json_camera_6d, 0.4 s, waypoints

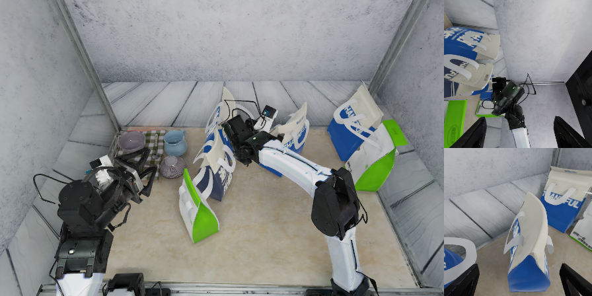R 168 -63 863, 59 -39 71, 78 49 -38, 91. L -185 35 620, 48 -66 58, -1 -67 -75, 71. Camera 870, -1 -66 -75
{"right": {"position": [0.168, -0.063, 0.863], "rotation": [0.198, -0.779, -0.595, 0.781, 0.491, -0.384], "gripper": 0.091}, "left": {"position": [-0.185, 0.035, 0.620], "rotation": [-0.878, -0.354, 0.322, -0.006, -0.665, -0.746], "gripper": 0.071}}

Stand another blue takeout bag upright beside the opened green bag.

{"right": {"position": [0.177, -0.057, 0.863], "rotation": [0.144, -0.789, -0.597, 0.759, 0.476, -0.445], "gripper": 0.091}, "left": {"position": [-0.185, 0.035, 0.620], "rotation": [-0.878, -0.354, 0.322, -0.006, -0.664, -0.748], "gripper": 0.070}}
